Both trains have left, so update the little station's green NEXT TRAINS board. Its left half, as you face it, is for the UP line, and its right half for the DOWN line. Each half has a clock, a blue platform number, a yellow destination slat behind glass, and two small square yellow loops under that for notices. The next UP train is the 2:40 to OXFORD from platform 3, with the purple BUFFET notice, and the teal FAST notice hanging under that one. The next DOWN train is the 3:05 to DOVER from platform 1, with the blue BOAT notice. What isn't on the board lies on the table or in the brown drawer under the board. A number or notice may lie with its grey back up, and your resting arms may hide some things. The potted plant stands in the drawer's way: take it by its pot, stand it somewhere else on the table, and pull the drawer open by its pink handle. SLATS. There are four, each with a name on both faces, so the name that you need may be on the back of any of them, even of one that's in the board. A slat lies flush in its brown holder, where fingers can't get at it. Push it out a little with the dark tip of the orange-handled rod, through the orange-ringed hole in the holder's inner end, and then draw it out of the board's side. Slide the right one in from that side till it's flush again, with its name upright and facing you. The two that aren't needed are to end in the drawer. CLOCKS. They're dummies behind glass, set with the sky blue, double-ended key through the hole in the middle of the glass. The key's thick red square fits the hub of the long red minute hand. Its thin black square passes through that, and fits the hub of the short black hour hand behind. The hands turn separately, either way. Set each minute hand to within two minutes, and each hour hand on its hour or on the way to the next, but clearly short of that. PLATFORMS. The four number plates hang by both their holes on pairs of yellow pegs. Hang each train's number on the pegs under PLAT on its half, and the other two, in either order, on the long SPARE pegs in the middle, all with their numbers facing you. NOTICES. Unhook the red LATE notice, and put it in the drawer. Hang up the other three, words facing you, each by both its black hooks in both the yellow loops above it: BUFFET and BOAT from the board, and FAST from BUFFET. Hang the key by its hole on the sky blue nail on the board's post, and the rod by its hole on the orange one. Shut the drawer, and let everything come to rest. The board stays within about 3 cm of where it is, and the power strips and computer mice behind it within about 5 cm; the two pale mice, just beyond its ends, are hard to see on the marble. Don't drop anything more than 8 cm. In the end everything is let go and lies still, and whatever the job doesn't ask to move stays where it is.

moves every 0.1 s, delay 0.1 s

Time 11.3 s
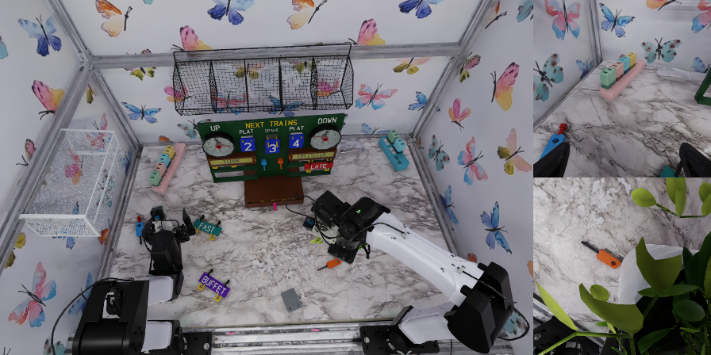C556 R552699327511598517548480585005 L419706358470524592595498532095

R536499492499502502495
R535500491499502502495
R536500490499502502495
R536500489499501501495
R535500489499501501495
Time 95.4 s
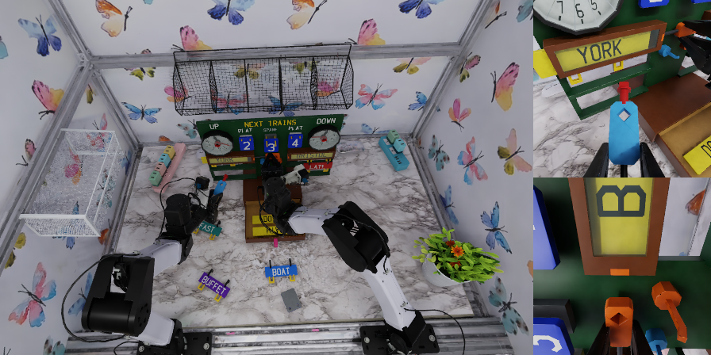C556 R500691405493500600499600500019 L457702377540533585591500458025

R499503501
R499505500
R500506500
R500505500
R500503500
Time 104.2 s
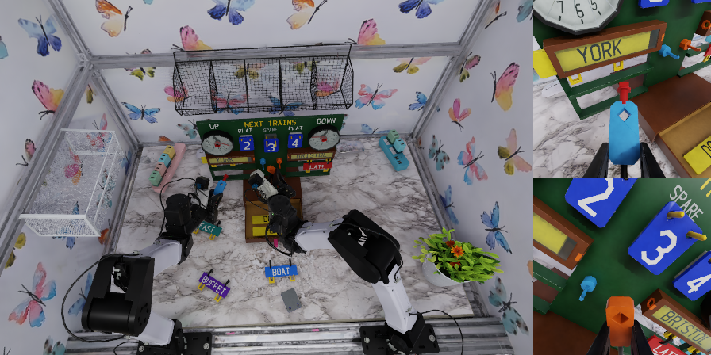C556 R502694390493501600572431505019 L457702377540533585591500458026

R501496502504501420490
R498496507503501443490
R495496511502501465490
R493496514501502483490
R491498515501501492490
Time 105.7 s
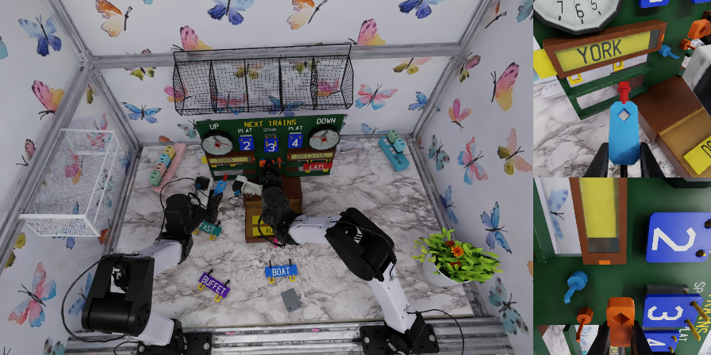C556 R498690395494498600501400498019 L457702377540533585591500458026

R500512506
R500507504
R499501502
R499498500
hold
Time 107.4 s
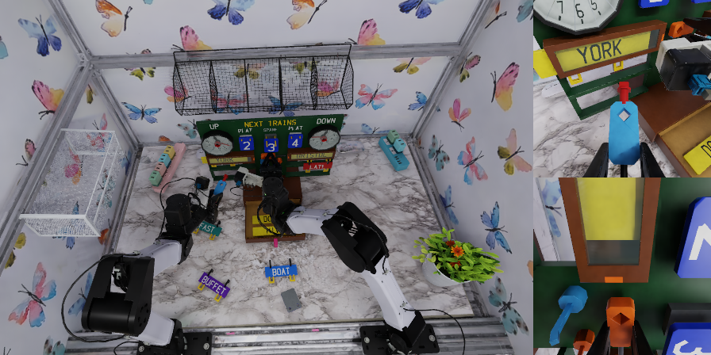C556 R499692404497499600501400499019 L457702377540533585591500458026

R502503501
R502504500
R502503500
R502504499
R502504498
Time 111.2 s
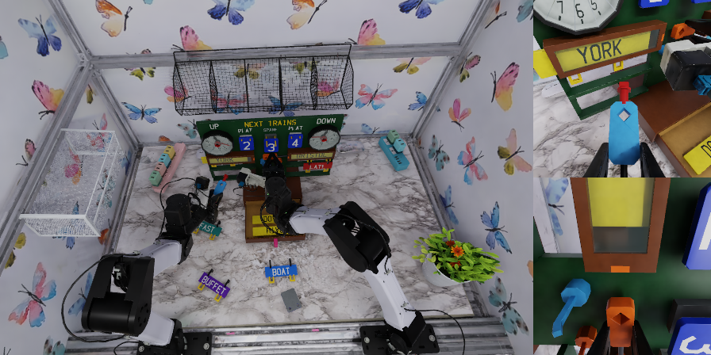C556 R501693405495500600500400500019 L457702377540533585591500458026

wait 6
R501501500
R501500500
R502500500
R503500500
R502500500
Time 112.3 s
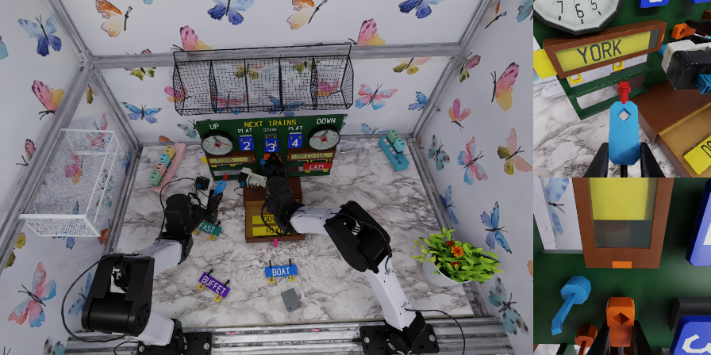C556 R502693405495500600500400500019 L457702377540533585591500458026

hold
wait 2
R502500500
R504500500
R506500501
R506500501
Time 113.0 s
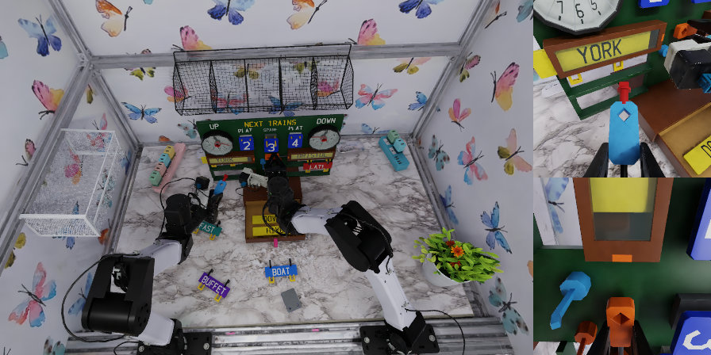C556 R503693405495500600500400500019 L457702377540533585591500458026

R506499501
R506500500
R504500500
R502500500
hold
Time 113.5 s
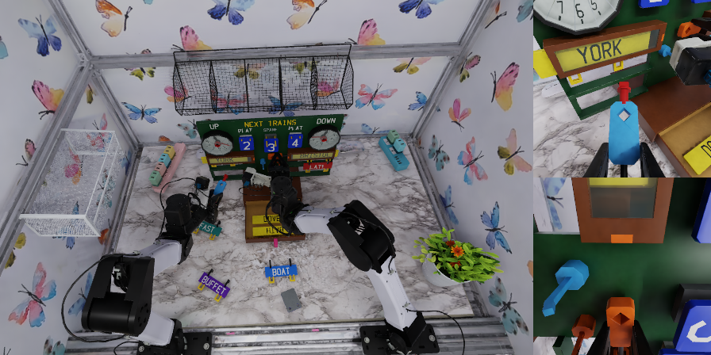C556 R505693405495500600500400500019 L457702377540533585591500458026

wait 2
R502500500
R505500500
R507500501
R509499501
R509499501
R508500501
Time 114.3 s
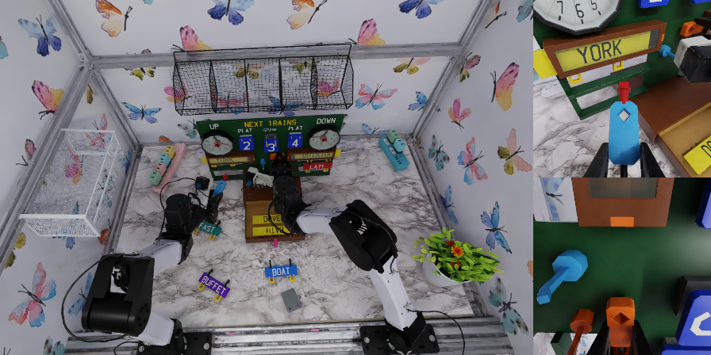C556 R507693405495500600500400500019 L457702377540533585591500458026

R505500501
R503500501
hold
hold
hold
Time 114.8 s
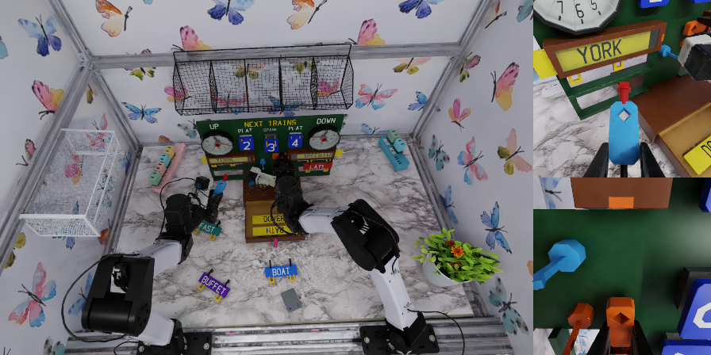C556 R508693405495500600500400500019 L457702377540533585591500458026

R496500500
R490500499
R486500499
R482499499
R478500499
R476501500
R473501499
R473500499
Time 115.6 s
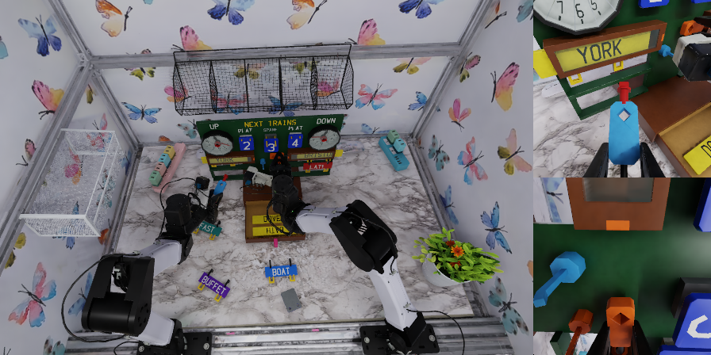C556 R506693405497501600500400501019 L457702377540533585591500458026

R475501497
R477501495
R482502481
R483502468
R485504458501499506490
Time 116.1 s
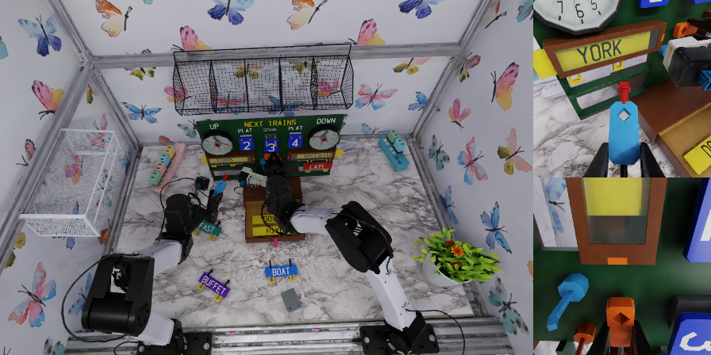C556 R502693405496501600500400501019 L457702377540533585591500458026

R487506449500500510490
R489508456499501518490
R490511467498502523490
R494513479498503527490
R506510495498504529490
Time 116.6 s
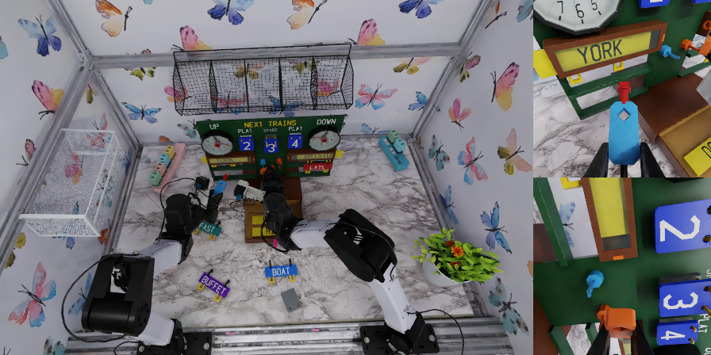C556 R498694391491500600517402502019 L457702377540533585591500458026

R514510503499505530490
R512513503498504530490
R508514501498502530490
R507516500498502530490
R507518500498501529490
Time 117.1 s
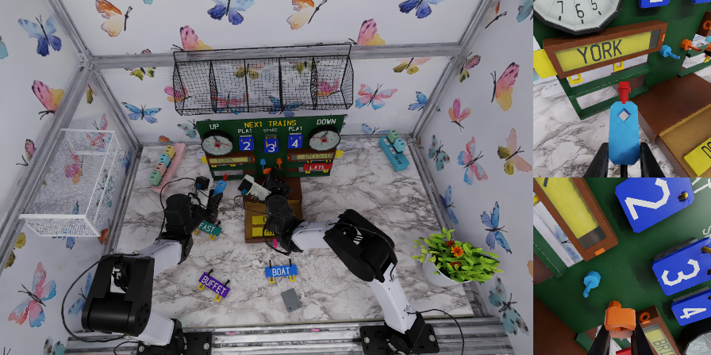C556 R501695391494499600552415503019 L457702377540533585591500458026

R506519501498501529490
R506520501498501529490
R505522501497501529490
R505525501497500528490
R505527501496500528490
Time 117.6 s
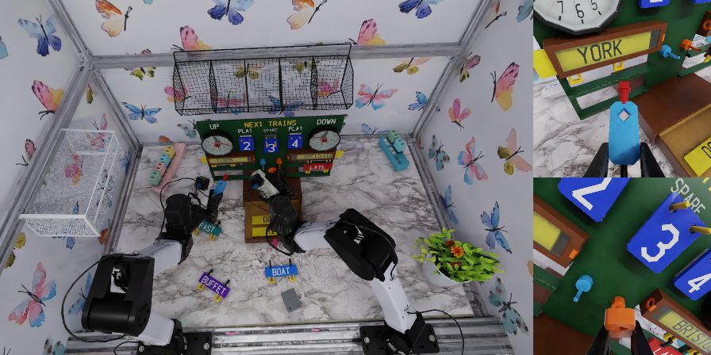C556 R504695392495498600580440502019 L457702377540533585591500458026

R504529501496500528490
R503530501496499527490
R502531501496499526490
R503533501496499526490
R501531501496499518490
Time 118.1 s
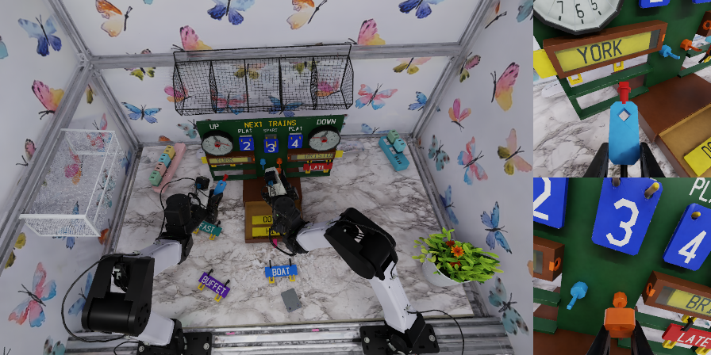C556 R506696392496498600596474503019 L457702377540533585591500458026

R502531500496499518490
R502531500496499520490
R501530500496499515490
R499529500496499508490
R498527500496499502490
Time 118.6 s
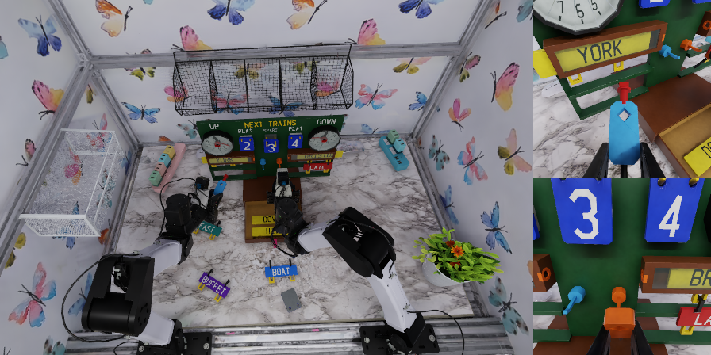C556 R508698392497497600600500503019 L457702377540533585591500458026

R497526500496499499490
R497526500495499497490
R498527500495499496490
R498523500496499495490
R499515499497500496490
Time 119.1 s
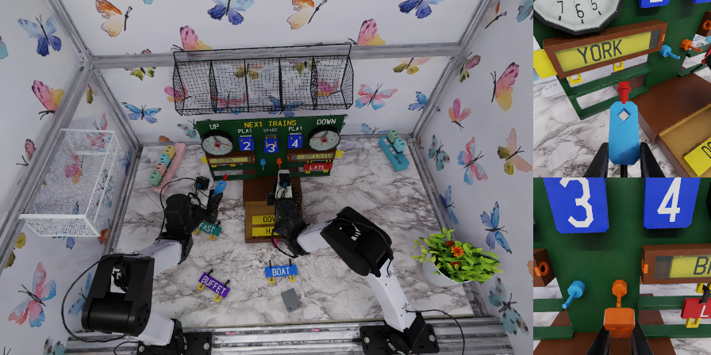C556 R508701392496498600600504504019 L457702377540533585591500458026

R499507499498500497490
R500502500
hold
hold
hold
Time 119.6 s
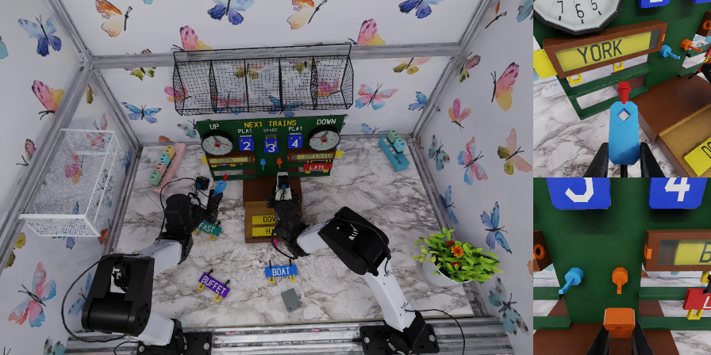C556 R508705392496501600600501504019 L457702377540533585591500458026

hold
hold
hold
R499498502492500500490
R499499505484500500490
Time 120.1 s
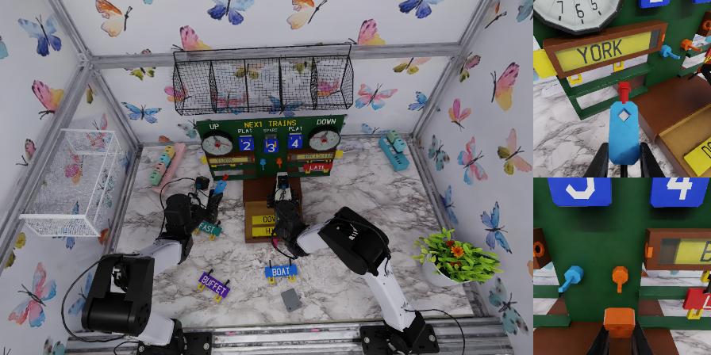C556 R508706392496503600600499504019 L457702377540533585591500458026

R499495507478501500490
R499485510476501503490
R500485510477501504490
R502494507477501502490
R503503502483501501490
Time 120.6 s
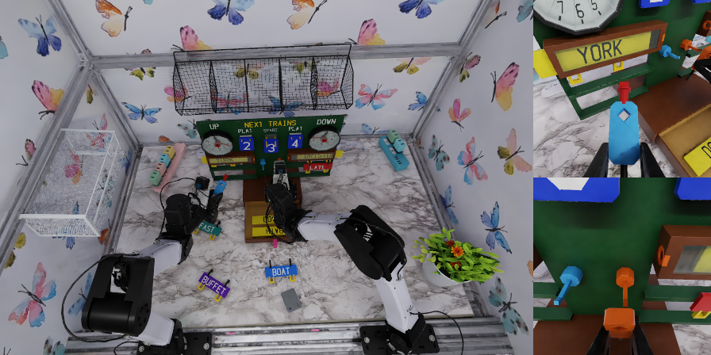C556 R506705396496527596600498505019 L457702377540533585591500458026

R503505499488501500490
R502499498494501501490
R500491502498501503490
R499484504502501504490
R499482505503501505490
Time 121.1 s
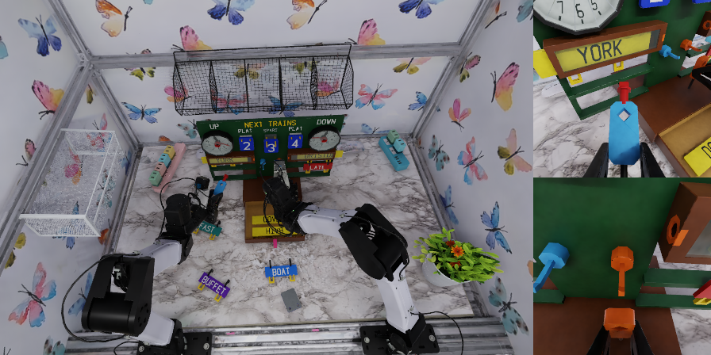C556 R507710395497542591600495505019 L457702377540533585591500458026

R499483505503501505490
R499483505503501505490
R499483504503501504490
R499485503503501504490
R500488501502501502490
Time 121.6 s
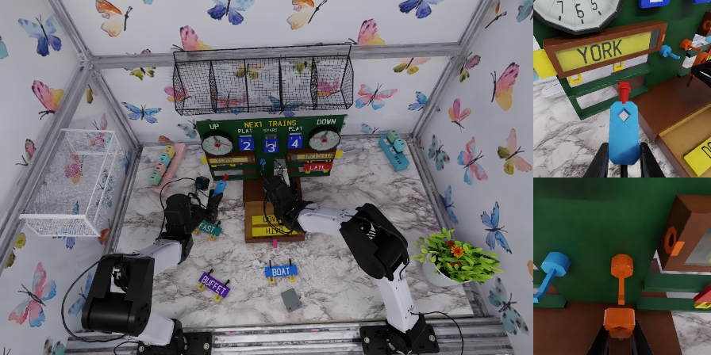C556 R507709396497541591600497505019 L457702377540533585591500458026

R500491501
R500495501
hold
R501502499
R501502499
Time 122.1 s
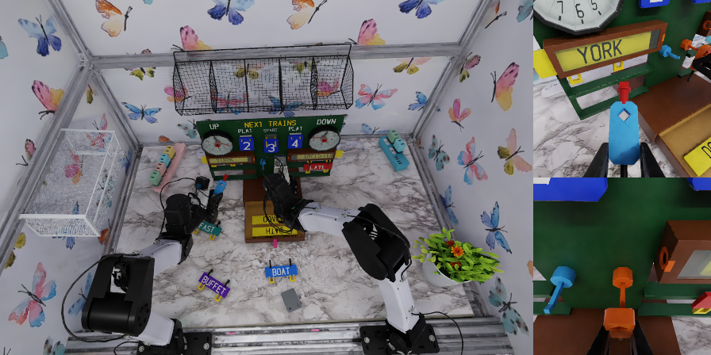C556 R507706397496539592600499504019 L457702377540533585591500458026

R501502499
R501502499
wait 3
R501501502
R501500504
R501500506500501500490
R501499509
R501501510
R500503511
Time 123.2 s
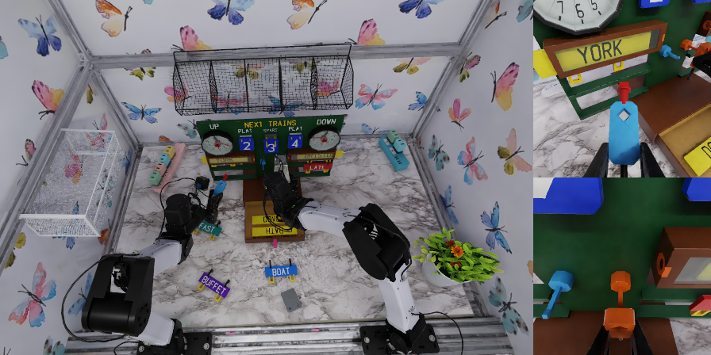C556 R507705397497539592600499503019 L457702377540533585591500458026

R500503513
R499504516
R499504518
R499504519502500502490
R499504515
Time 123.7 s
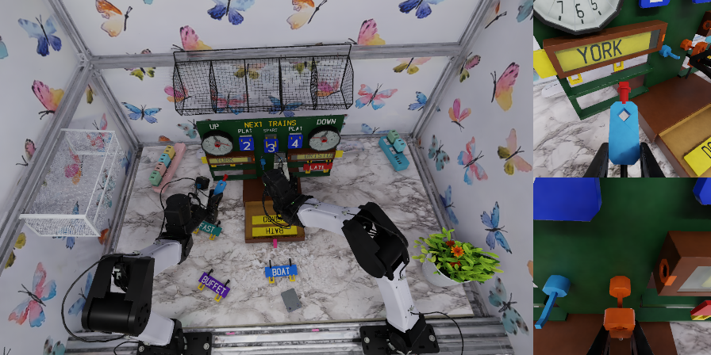C556 R507705399498541591600498503019 L457702377540533585591500458026

R499503512
R499503510
R499504510
R500504510
R499503509
R500503507
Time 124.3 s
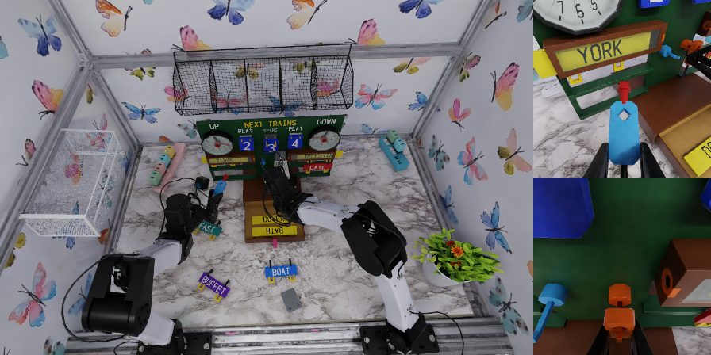C556 R507705401498540592600499503019 L457702377540533585591500458026

R500503504
R500503502
R500503501
R499503499
R500503499
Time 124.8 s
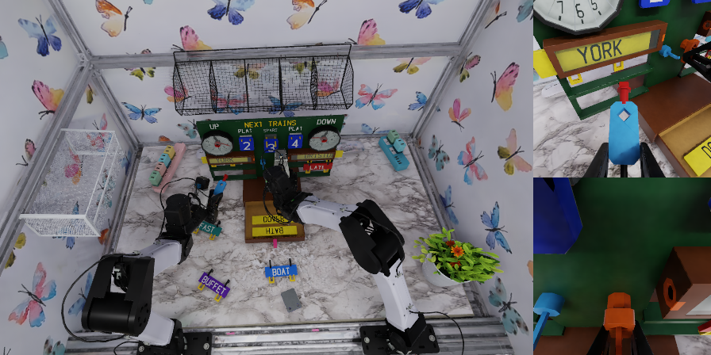C556 R507705403497539592600500503019 L457702377540533585591500458026

R499503499
R499503499
R500503499
R500503499
R499503498
R499503498
R499503498500500499514
R500503498500500499512
R500503498500500499509
R500502498
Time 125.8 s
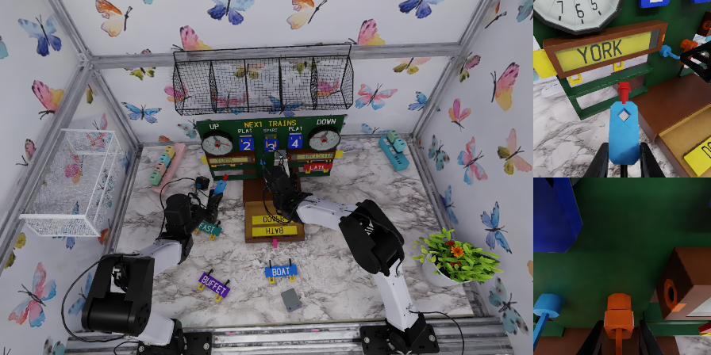C556 R507705403497538592600500503031 L457702377540533585591500458026

R500503498
R501503498
R501500491
R500496483
R500495484
R498484483
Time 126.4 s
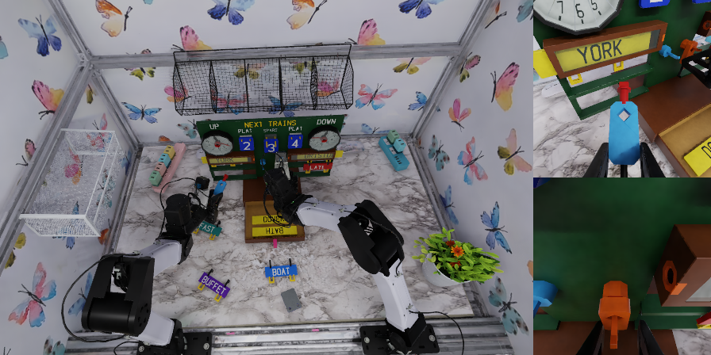C556 R508709401499540592600497503031 L457702377540533585591500458026

R499474484502500503500
R501471484503501504500
R501471485503501504500
R501475487502501504500
R501478487502501503500
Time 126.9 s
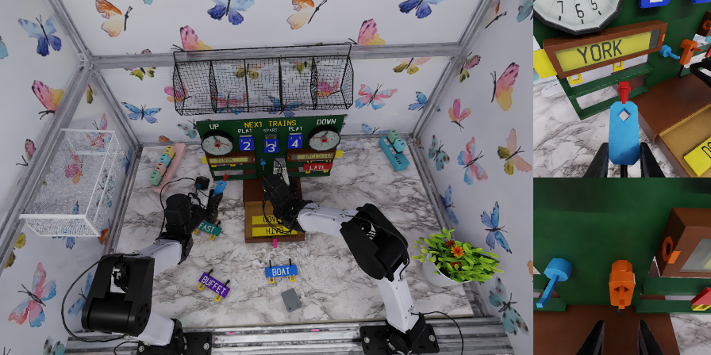C556 R507707396498540592600496504031 L457702377540533585591500458026

R502479488501501503500
R502479487501501503500
R502479489501501503500
R502480491502501503500
R502482494501501503500
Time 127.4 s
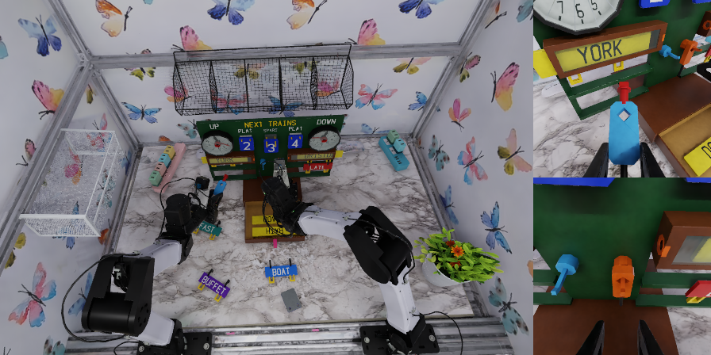C556 R507705393498540592600497504031 L457702377540533585591500458026

R502483495501501503500
R502483496501501503500
R502482496502501503500
R501484496502501502500
R500490497
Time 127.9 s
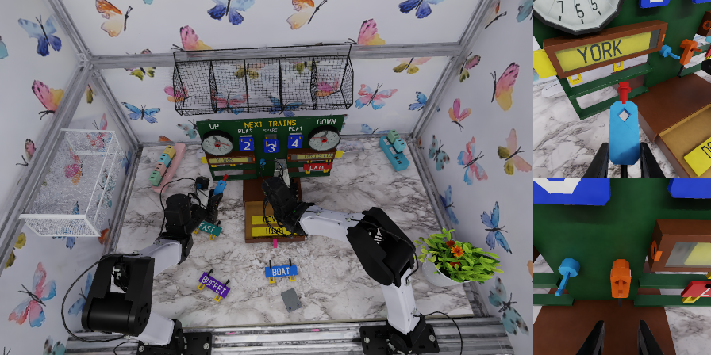C556 R507703392498539592600498503031 L457702377540533585591500458026

R500499498
R501504499
R501504500
R501503500
R500502501
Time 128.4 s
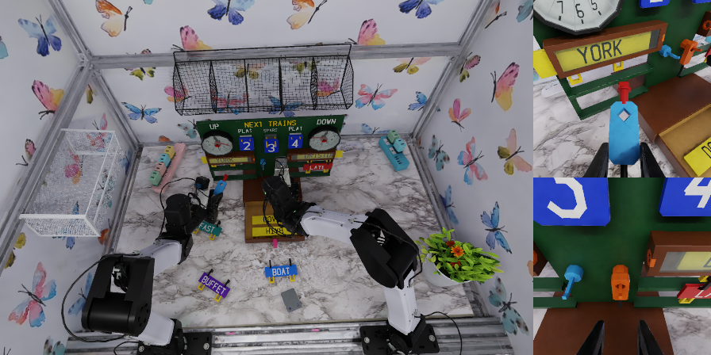C556 R507700391498538592600499503031 L457702377540533585591500458026

R500502501
R500502501
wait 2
R500502501
R501499497502492500500
R501497494505485501500
R498492490508478502505
R494477494513474505505
R489466495516472507505 L506497499500507503490
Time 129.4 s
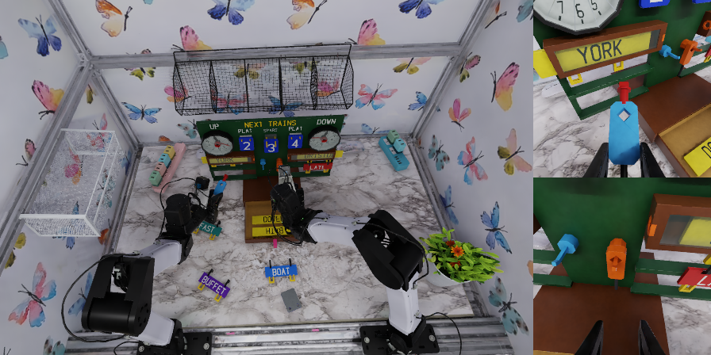C556 R510707387489540591599496514034 L457702377540533585591500458026

R485463494517470508500 L513494498501514506490
R484464492517469507500 L520490498501520508490
R484465490517468506500 L522488498502524509490
R485466488517468506505 L524490495502525510490
R485466487517467506505 L525494492501526511490
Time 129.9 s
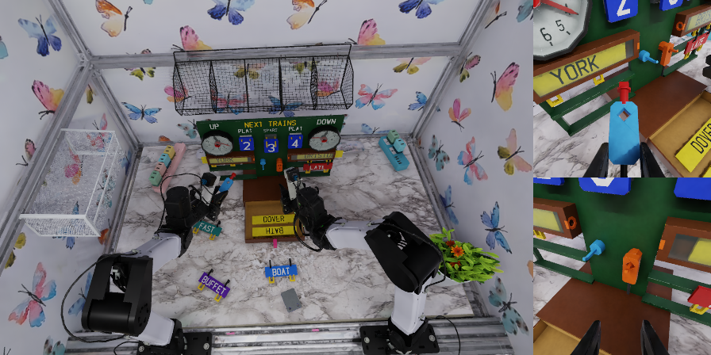C556 R511703385460529587591498542038 L462698378552534578582507443026

R486467485517467506505 L525497491500527511490
R486468483518467505500 L526499490499527511490
R487469480518467505500 L526501489498527512490
R487470478518466505500 L526502487497527512490
R488473477517466504500 L526502486497528511490
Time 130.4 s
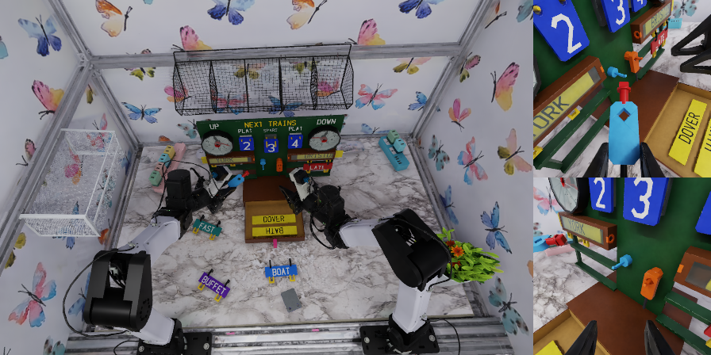C556 R511698382433516572573496569043 L470692378567540563561520423026

R489478476516466503500 L526502485497528511490
R490484475515467502500 L525503484497528511490
R490488475514467502500 L525503483497527511490
R490492481511474501500 L517506483496520508490
R492491482511476502500 L515506482495519507490
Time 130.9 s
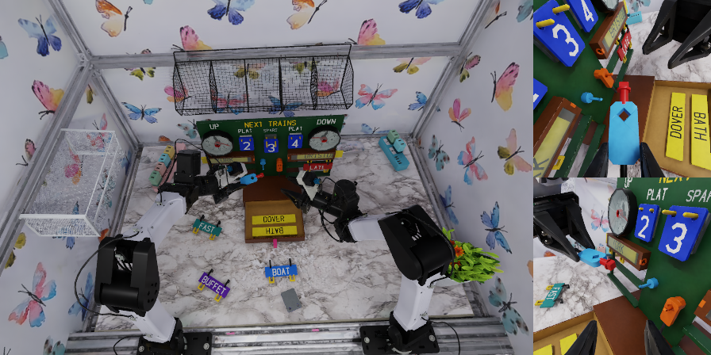C556 R510692376412504548547488587043 L480688379576549542531529410026

R493490483511477502500 L513506482494518506490
R495492485510478501500 L514502486495518506490
R497495489508484501500 L511503485495514504490
R497496489507485501500 L509505484495512503490
R497498489507486500500 L508505485495511503490
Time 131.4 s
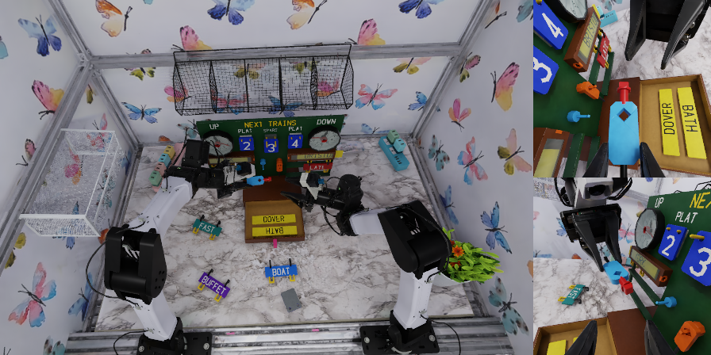C556 R509689372404498529528481594043 L485687377578556529513531406026

R498498491507486500500 L510502488495512503490
R500498492507486500500 L511501489495512503490
R500499492506486501500 L510501487495512503490
R500501493505489500500 L507503486494510501490
R499502494503492500500 L504504487494507500490
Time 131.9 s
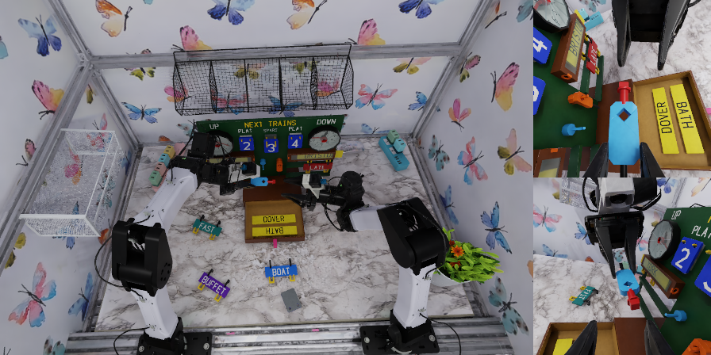C556 R509688370401496516516476596043 L488686377578560521500532405026

R499501495502494500500 L502505488494505499490
R500501498502496500500 L502504490494504499490
R500501499502496500500 L503503491495503499490
R500502499502497500500 L503502492495502498490
R500502500 L503502493495502498490
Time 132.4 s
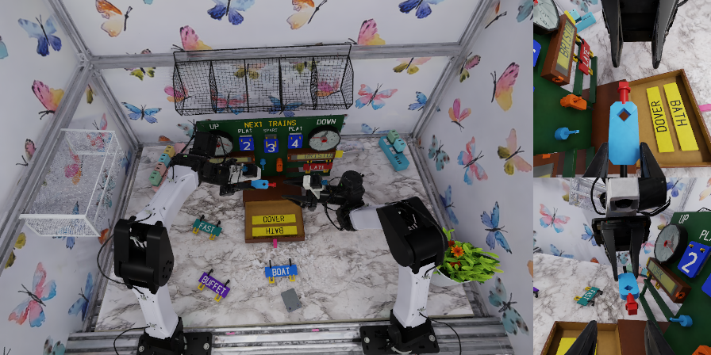C556 R509688369401496512512474596043 L489687375578561517496531405026

R500502500 L502501495497502499490
R500501500 L501501497
hold
hold
hold
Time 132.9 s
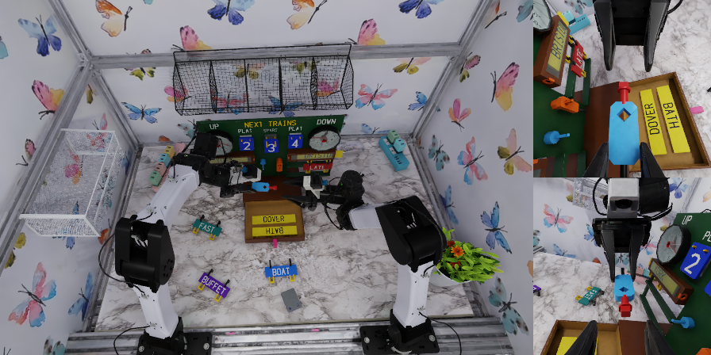C556 R509688369401495510511473596043 L489688374579561513495527404026

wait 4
R492501503499497499500
R483501506499495499500
R475501506499495499500
R473503501497497499500
R478505496496498499500
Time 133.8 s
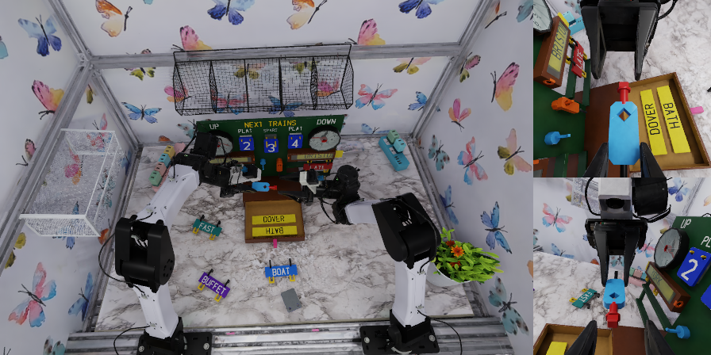C556 R505687372400495507508471595043 L489688374579560513495527404026

R483505498496499499500
R487504503497501499500
R489503504497502499500
R489503502497502499500
R489503501497501499500
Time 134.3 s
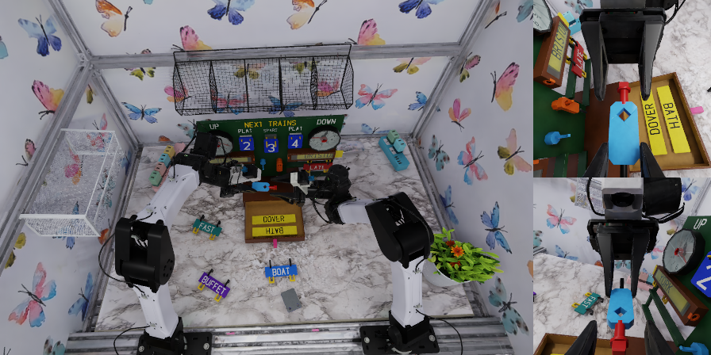C556 R500687371400495504505472596043 L489688374579560513495527404026

R488503501
R489503502
R489503501
R488503501
R489503502
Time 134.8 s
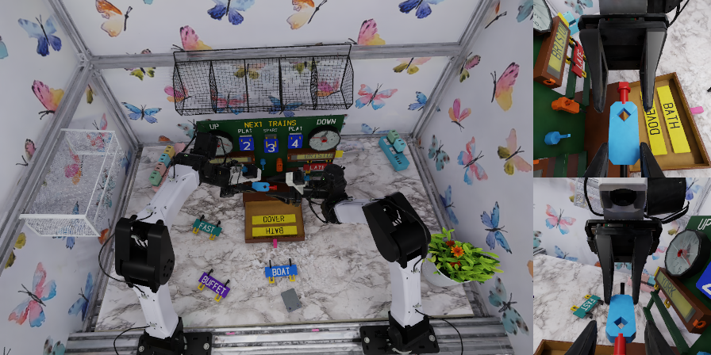C556 R496687371400495504505472596043 L489688374579560513495527404026

R491503501
R494504501
R496504501
R496503501
R496503500
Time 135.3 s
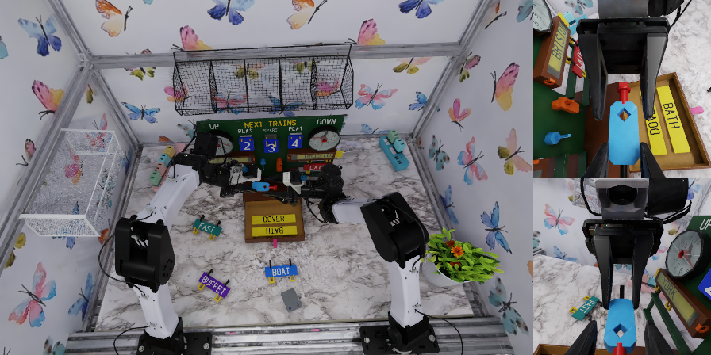C556 R495687371400495504505472596043 L489688374579560513495527404026

R496503500
R497502500
R498502500
hold
hold
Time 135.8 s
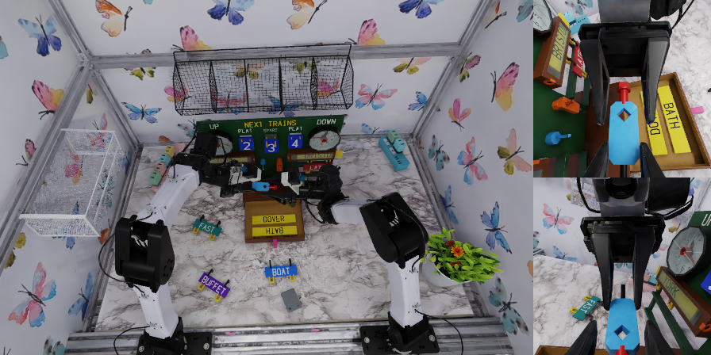C556 R494688371400496505506474596043 L489688374579560513495527404026

R500500500500500500470
R500500500501500500470
R500500500501500500484
R500500499500499500489
R500500499500499500489
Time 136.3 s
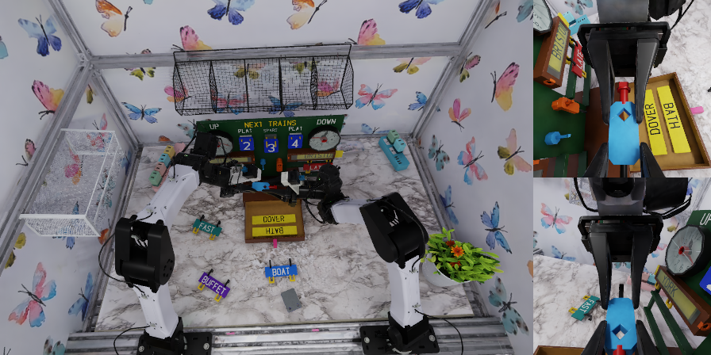C556 R494688371400496506507474596025 L489688374579560513495527404026

R500500499500499500489
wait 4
L500500500500499500515
L500500500500499500515
L500500500500500500512
L500501498
L500501498
